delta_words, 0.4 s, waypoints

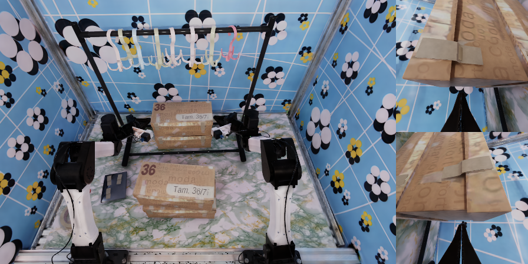R 82 720 680, -79 12 61, 0 -98 20, 0. L -239 721 669, 73 12 67, 1 98 -19, 0. Camera 879, -1 77 64, 100 1 0

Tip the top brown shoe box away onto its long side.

R right 7 down 6 near 4 ccw 1 L left 4 down 6 near 6 cw 1
